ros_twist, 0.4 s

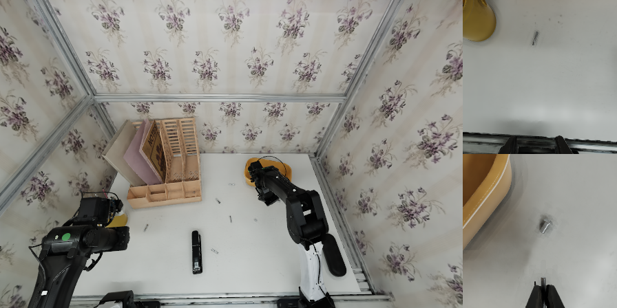R 416 -234 49, 13 -35 -93, -91 -41 3, 3. L 181 314 211, 33 3 -94, 7 -100 -1, 28. Camera -63 -26 883, 68 -3 -73, -2 -100 2

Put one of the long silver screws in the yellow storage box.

right_twist: {linear: {x: 0.000, y: 0.000, z: -0.002}, angular: {x: 0.00, y: 0.01, z: 0.00}}
right_gripper: {position: 0.000}
left_twist: {linear: {x: 0.000, y: 0.000, z: 0.000}, angular: {x: 0.00, y: 0.00, z: 0.00}}
left_gripper: {position: 0.028}
